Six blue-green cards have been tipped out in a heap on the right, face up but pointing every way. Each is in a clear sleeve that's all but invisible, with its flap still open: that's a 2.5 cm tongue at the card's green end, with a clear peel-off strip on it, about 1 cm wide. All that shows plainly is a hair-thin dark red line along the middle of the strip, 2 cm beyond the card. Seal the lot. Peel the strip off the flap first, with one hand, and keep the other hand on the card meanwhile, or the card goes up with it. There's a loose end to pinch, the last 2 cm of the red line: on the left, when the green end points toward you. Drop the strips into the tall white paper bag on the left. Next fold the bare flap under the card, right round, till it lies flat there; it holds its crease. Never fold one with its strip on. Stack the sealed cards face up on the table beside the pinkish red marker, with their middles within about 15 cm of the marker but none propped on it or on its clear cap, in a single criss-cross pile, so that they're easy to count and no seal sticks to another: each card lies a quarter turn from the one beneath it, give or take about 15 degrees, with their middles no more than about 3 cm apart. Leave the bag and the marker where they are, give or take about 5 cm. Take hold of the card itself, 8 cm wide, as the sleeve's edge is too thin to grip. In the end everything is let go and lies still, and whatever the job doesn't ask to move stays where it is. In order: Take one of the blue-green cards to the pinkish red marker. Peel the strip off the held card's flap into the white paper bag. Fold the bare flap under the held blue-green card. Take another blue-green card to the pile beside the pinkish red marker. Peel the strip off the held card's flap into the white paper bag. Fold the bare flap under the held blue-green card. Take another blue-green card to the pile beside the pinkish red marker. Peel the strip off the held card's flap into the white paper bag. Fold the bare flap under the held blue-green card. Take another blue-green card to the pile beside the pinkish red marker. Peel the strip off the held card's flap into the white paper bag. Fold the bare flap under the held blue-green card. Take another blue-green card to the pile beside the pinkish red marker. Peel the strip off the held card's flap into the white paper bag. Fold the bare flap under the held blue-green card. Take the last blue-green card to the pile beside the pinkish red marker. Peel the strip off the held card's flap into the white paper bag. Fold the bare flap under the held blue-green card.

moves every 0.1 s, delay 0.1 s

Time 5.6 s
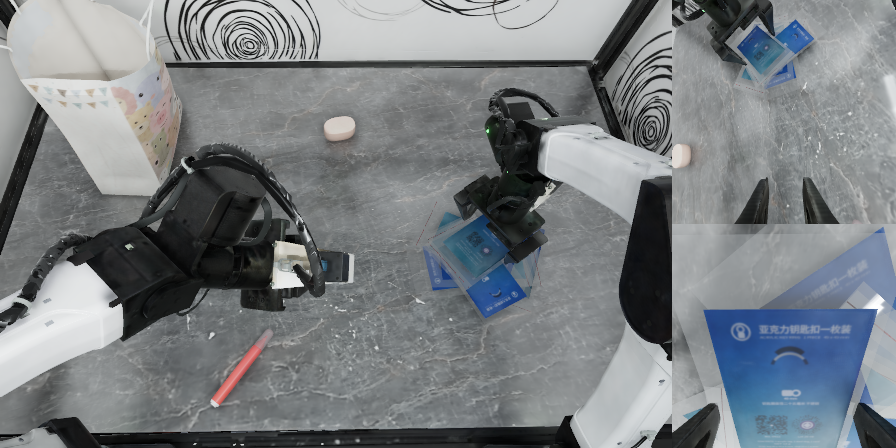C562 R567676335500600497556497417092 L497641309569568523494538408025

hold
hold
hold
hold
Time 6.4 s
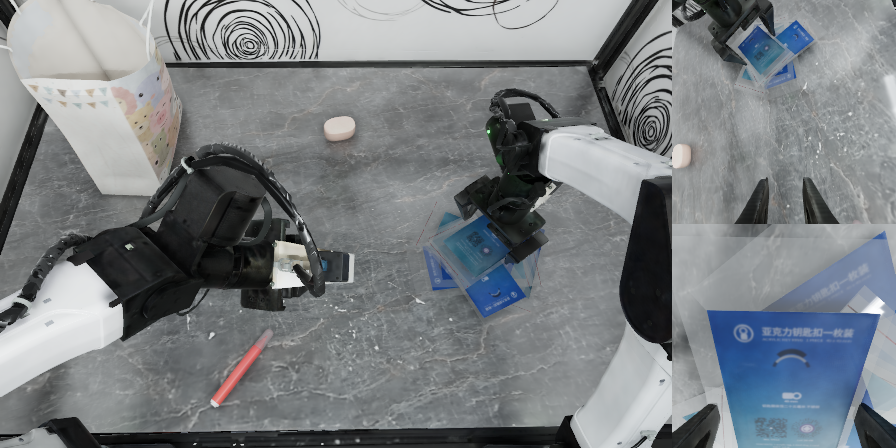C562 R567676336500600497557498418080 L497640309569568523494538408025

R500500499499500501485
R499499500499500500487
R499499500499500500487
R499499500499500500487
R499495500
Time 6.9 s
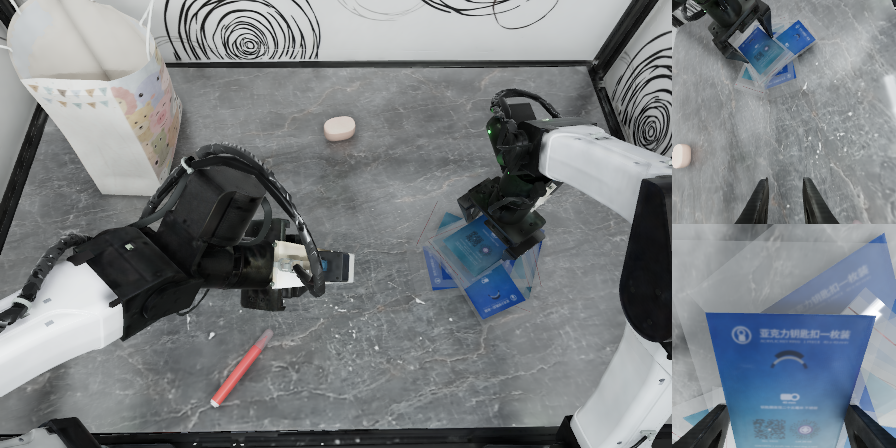C562 R567676336500600496557497418079 L497640309569568523494538408025

R499491500
R498481500501499501490
R496473501
R483466504506491502490
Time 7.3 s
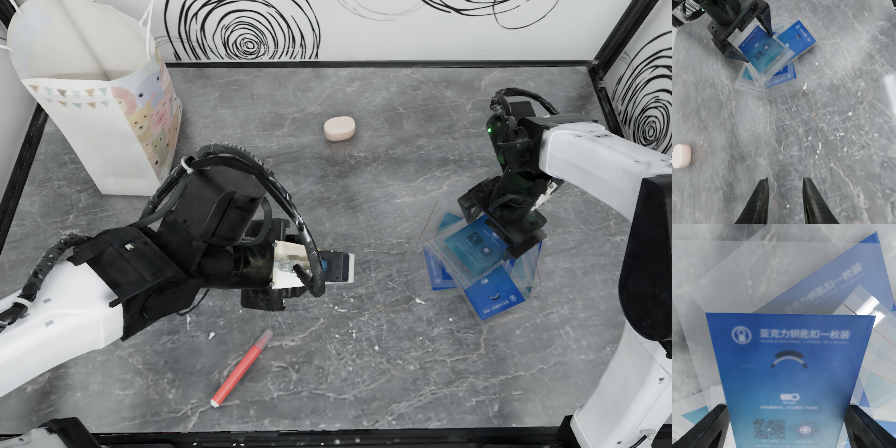C562 R567675335500600494557495418079 L497640309569568523494538408025

R471460508511485504490
R452457508518474507490
R437457510523466509490
R428458508526461511490
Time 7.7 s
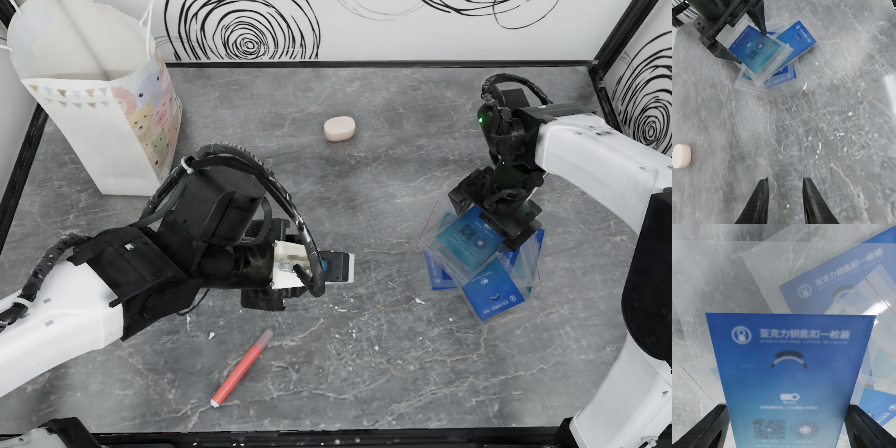C562 R557666336497600504572505431079 L497640309569568523494538408025

R427462505526460511490
R428463501527460512490
R428461498528460512490
R431458496528462513490
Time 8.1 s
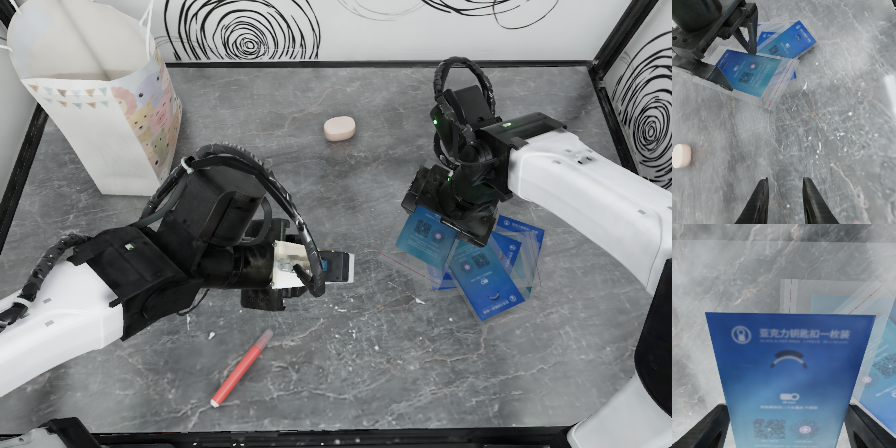C562 R537659334484597519592522467079 L497640309569568524494538408025

R434456495528463513490
R447461497524471512490
R458467498520477510490
R473474502514486508490
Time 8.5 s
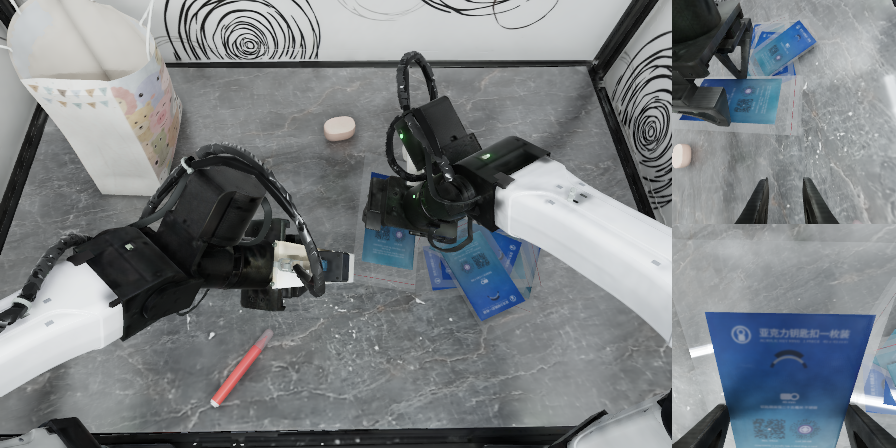C562 R522651332470591529595531502079 L497640309569568524494538408025

R482479503511492507490
R487481503509495507490
R488482503508496507490
R488481502507497506490
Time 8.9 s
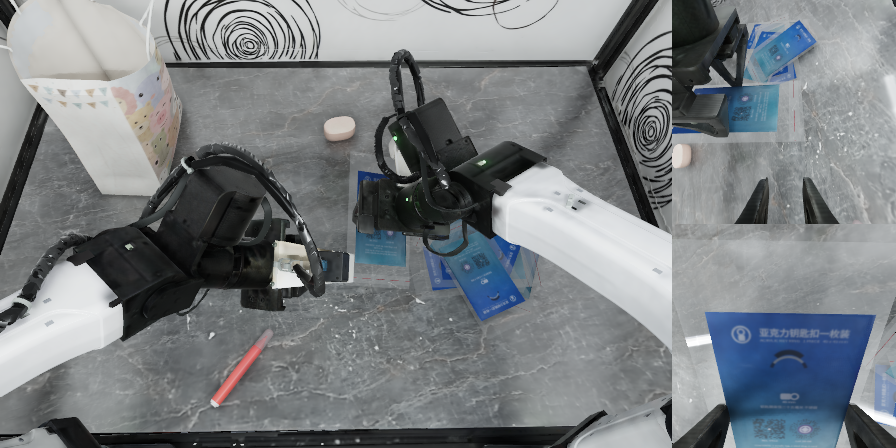C562 R520651332468590530595532507079 L497640309569568524494538408025

R489481503507497506490
R490483502506497506490
R493489502504498504490
R496496501
